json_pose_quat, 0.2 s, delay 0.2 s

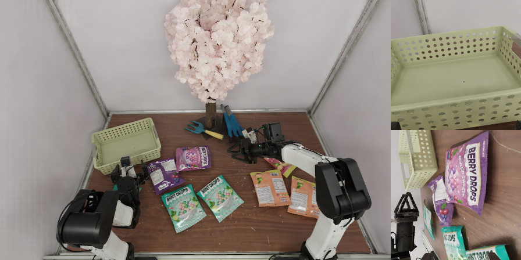R 397 -85 122, 21 85 -49, -4 -50 -87, 44. L 357 343 102, 95 27 -18, 26 -96 -7, 92. Camera -112 52 882, 64 2 -76, 0 -100 -2
{"right": {"position": [0.397, -0.085, 0.122], "rotation": [0.498, -0.861, 0.070, -0.081], "gripper": 0.044}, "left": {"position": [0.357, 0.343, 0.102], "rotation": [0.110, -0.765, -0.078, -0.630], "gripper": 0.092}}

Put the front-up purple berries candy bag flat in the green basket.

{"right": {"position": [0.396, -0.066, 0.131], "rotation": [0.532, -0.844, 0.067, -0.034]}}
